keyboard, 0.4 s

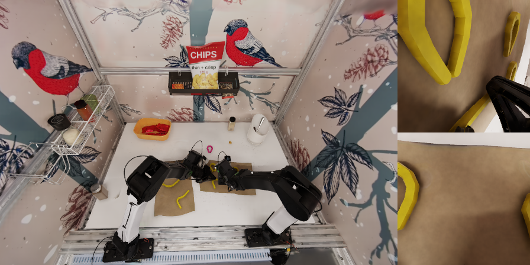R 165 839 427, 0 84 55, 100 0 -1, 0. L 100 838 416, 82 57 0, 57 -82 -1, 0. Camera 858, 1 74 67, 100 -2 0

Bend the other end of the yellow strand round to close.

R> s11
